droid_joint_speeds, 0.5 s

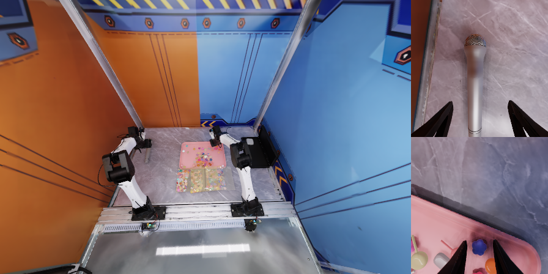R joints 18 134 102 -31 -2 -4, 526 -132 29, 44 18 -88, 38 -93 0, 35. L joints 16 112 86 -35 5 8, 464 427 106, 48 6 -88, 13 -99 0, 72. Camera -130 -42 892, 65 -2 -76, -3 -100 0

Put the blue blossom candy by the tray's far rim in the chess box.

[0.00, 0.01, 0.02, -0.02, 0.00, 0.00, 0.63, 0.02, 0.10, 0.15, -0.05, 0.00, 0.00, 0.21]
